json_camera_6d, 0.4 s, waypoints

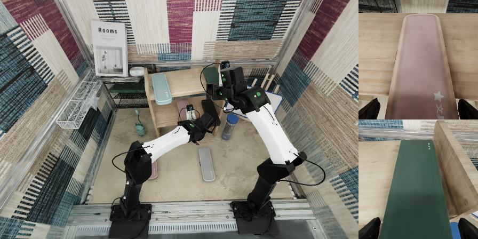R 179 -145 698, -8 -37 93, 99 -9 5, 92. L 50 15 849, -19 -28 94, 97 -17 14, 92. Camera 897, -2 -64 -77
{"right": {"position": [0.179, -0.145, 0.698], "rotation": [-0.068, -0.925, -0.375, 0.994, -0.093, 0.049], "gripper": 0.092}, "left": {"position": [0.050, 0.015, 0.849], "rotation": [-0.124, -0.943, -0.307, 0.975, -0.174, 0.140], "gripper": 0.092}}

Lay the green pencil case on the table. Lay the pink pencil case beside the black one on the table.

{"right": {"position": [0.179, -0.145, 0.700], "rotation": [-0.074, -0.925, -0.372, 0.994, -0.100, 0.050], "gripper": 0.092}, "left": {"position": [0.052, 0.018, 0.853], "rotation": [-0.125, -0.947, -0.296, 0.977, -0.169, 0.127], "gripper": 0.092}}
